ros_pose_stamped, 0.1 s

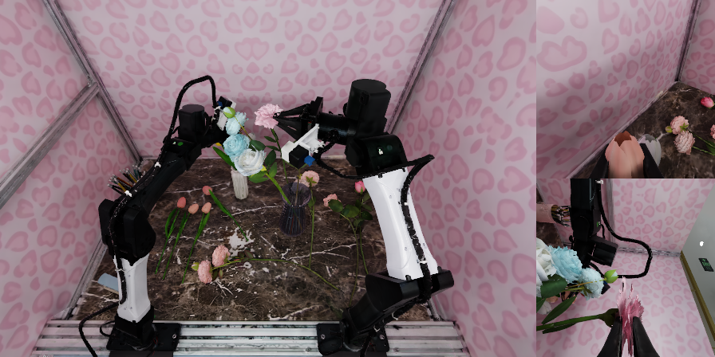R 341 -87 537, 36 93 -7, -4 9 100, 11. L 566 42 344, 72 -65 -25, -69 -72 -9, 22. Camera -125 -67 885, 65 1 -76, 0 -100 -1
right_pose: {position: {x: 0.3412, y: -0.0869, z: 0.5369}, orientation: {x: 0.108, y: 0.723, z: 0.666, w: 0.148}}
right_gripper: {position: 0.0110}
left_pose: {position: {x: 0.5655, y: 0.0419, z: 0.3444}, orientation: {x: 0.723, y: -0.317, z: 0.582, w: 0.195}}
left_gripper: {position: 0.0225}

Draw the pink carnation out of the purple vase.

right_pose: {position: {x: 0.3413, y: -0.0869, z: 0.5368}, orientation: {x: 0.109, y: 0.724, z: 0.666, w: 0.147}}
right_gripper: {position: 0.0000}
left_pose: {position: {x: 0.5655, y: 0.0420, z: 0.3449}, orientation: {x: 0.724, y: -0.314, z: 0.582, w: 0.197}}
left_gripper: {position: 0.0000}
